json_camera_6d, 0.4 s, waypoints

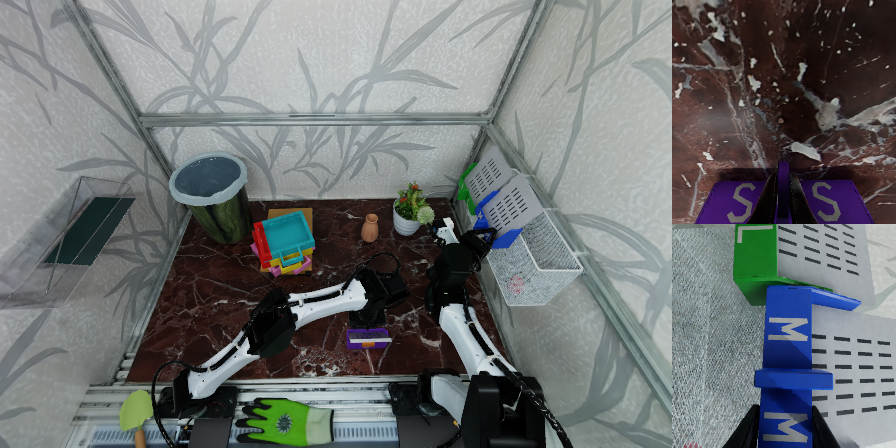R 388 32 716, 81 -50 30, -7 -60 -80, 32. L 88 309 869, 1 63 78, 100 -4 1, 8. Camera 893, 0 -64 -77
{"right": {"position": [0.388, 0.032, 0.716], "rotation": [-0.579, -0.627, 0.521, -0.069, -0.599, -0.798], "gripper": 0.032}, "left": {"position": [0.088, 0.309, 0.869], "rotation": [-0.034, -0.779, 0.626, 0.999, -0.035, 0.011], "gripper": 0.008}}

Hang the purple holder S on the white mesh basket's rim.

{"right": {"position": [0.387, 0.042, 0.732], "rotation": [-0.580, -0.594, 0.557, -0.072, -0.644, -0.762], "gripper": 0.018}, "left": {"position": [0.085, 0.312, 0.870], "rotation": [-0.036, -0.773, 0.634, 0.999, -0.027, 0.023], "gripper": 0.000}}
